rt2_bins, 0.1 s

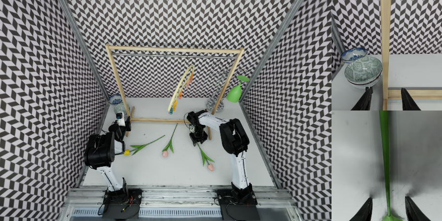R 312 -142 16, -24 -9 -97, 31 -95 1, 47. L 443 346 133, 99 -4 -13, -4 -100 1, 45. Camera -108 72 902, 62 0 -78, 0 -100 0

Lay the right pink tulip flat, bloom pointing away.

0 128 128 128 128 128 128 129 128 128 128 128 128 128 132
